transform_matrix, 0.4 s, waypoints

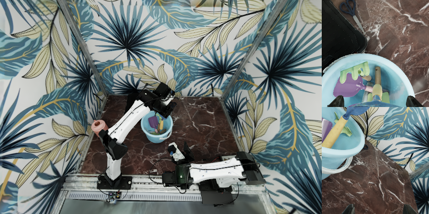R 157 -79 230, 98 -2 -22, 13 -76 63, 52. L 352 13 290, 39 -32 -86, -66 -75 -2, 69. Camera -97 47 886, 62 -1 -78, 1 -100 3
right matrix: 0.180 0.128 0.975 0.157 0.644 -0.765 -0.019 -0.079 0.743 0.632 -0.220 0.230; gripper: 0.052
left matrix: 0.642 -0.659 0.392 0.352 -0.578 -0.752 -0.317 0.013 0.504 -0.022 -0.864 0.290; gripper: 0.069

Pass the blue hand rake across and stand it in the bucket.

right matrix: 0.180 0.128 0.975 0.157 0.641 -0.768 -0.018 -0.079 0.746 0.628 -0.220 0.230
left matrix: 0.587 -0.689 0.425 0.362 -0.638 -0.717 -0.281 0.003 0.498 -0.105 -0.861 0.275; gripper: 0.027
